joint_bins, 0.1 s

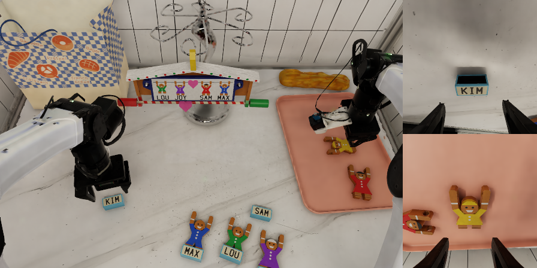R joints -9 129 111 -70 10 -97, 434 -402 66, 1 -17 -98, 100 -3 1, 53. L joints -16 104 73 -68 4 -31, 276 213 62, -17 -3 -99, 25 -97 -1, 69. Camera 4 5 714, 56 -1 -83, -1 -100 1

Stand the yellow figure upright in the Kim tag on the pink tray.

128 128 128 128 128 128 148 128 128 128 128 128 128 190
